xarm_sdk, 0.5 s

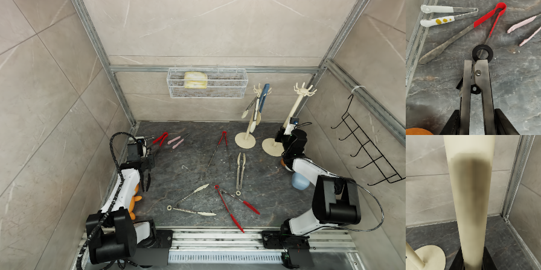R 484 -366 235, 97 -18 -18, -18 -98 1, 17. L 332 361 140, 62 10 -78, 17 -99 0, 37. Camera -114 72 885, 64 0 -77, 1 -100 1
right.set_servo_cartesian([483.8, -365.6, 234.5, 177.5, -79.5, -7.8])
right.set_gripper_position(157)
left.set_servo_cartesian([332.2, 361.2, 139.8, 179.7, -39.1, 10.0])
left.set_gripper_position(331)

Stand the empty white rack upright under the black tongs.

right.set_servo_cartesian([473.2, -343.5, 241.8, 178.5, -80.4, -7.3])
right.set_gripper_position(0)
left.set_servo_cartesian([332.2, 361.2, 139.9, 179.7, -39.0, 10.0])
left.set_gripper_position(0)
